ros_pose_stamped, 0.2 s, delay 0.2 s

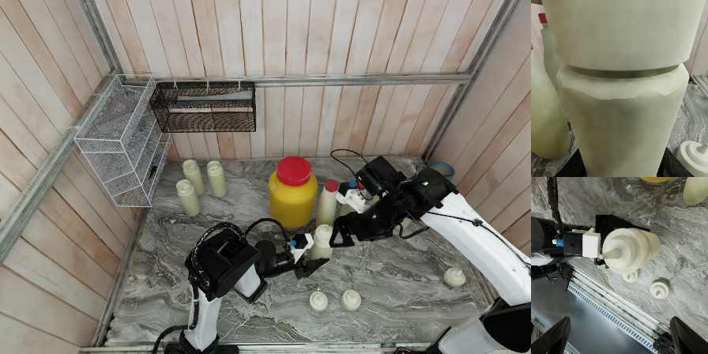R 221 -68 268, 2 43 -90, 40 -83 -39, 93. L 267 -23 115, 32 -95 -3, -95 -32 0, 57. Camera -139 101 911, 66 4 -75, 3 -100 -3
right_pose: {position: {x: 0.2207, y: -0.0682, z: 0.2682}, orientation: {x: -0.955, y: -0.195, z: -0.053, w: 0.216}}
right_gripper: {position: 0.0930}
left_pose: {position: {x: 0.2671, y: -0.0233, z: 0.1147}, orientation: {x: 0.581, y: -0.418, z: 0.568, w: 0.406}}
left_gripper: {position: 0.0569}

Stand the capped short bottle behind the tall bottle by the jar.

right_pose: {position: {x: 0.2478, y: -0.0548, z: 0.2520}, orientation: {x: -0.780, y: -0.530, z: -0.181, w: 0.279}}
right_gripper: {position: 0.0933}
left_pose: {position: {x: 0.2468, y: -0.0283, z: 0.1024}, orientation: {x: 0.571, y: -0.460, z: 0.534, w: 0.421}}
left_gripper: {position: 0.0156}
